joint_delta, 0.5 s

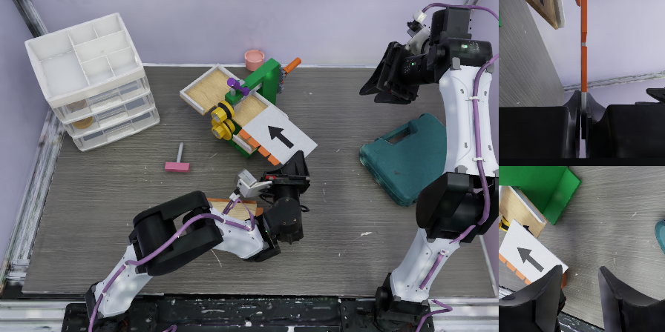R joints -7 107 117 -68 -28 14, 426 -272 275, 52 41 -75, -8 -85 -52, 36. L joints -68 126 65 69 -70 -71, 328 -111 168, 100 5 3, -2 -19 98, 3. Camera -153 4 980, 49 -1 -87, -1 -100 0

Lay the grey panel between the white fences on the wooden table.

R500500500500500500501 L504497495475511501497
